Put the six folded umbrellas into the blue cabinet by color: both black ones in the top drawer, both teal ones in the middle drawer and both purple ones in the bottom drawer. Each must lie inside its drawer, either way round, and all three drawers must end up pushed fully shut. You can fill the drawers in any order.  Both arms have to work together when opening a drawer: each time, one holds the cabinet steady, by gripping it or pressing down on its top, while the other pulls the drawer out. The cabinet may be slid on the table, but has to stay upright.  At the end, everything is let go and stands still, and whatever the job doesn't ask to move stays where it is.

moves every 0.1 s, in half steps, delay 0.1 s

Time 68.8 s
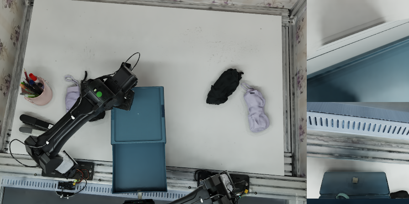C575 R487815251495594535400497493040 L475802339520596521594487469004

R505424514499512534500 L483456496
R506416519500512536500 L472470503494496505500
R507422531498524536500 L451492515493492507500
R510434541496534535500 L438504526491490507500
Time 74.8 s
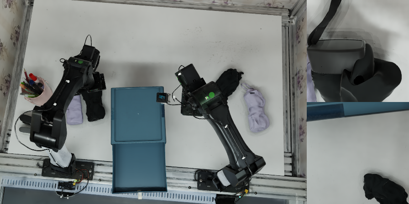C575 R529795334490597520507481598040 L438844359500600499598500521078

R522520516498526500540 L501536494
R531528523496538500528 L502552496
R535528527498544500508 L504554504
R533526529498548500500 L507556511
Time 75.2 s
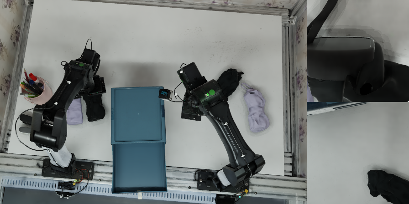C575 R532799336493598518518483597085 L437850357499600497598501521078

R533528531498548500500 L507556513
R533530531498548500500 L507546513
R534534533496548500500 L508538515
R532536533496548500500 L508520515
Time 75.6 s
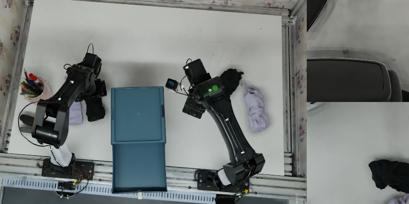C575 R538803340497598518540485590087 L437858356499600497598501521078

R532534533496550500500 L505510514
R533534531496550500500 L505502508502500500460
R533534531496550500500 L505502506502500500460
R535536531496548500500 L504502504502500500460
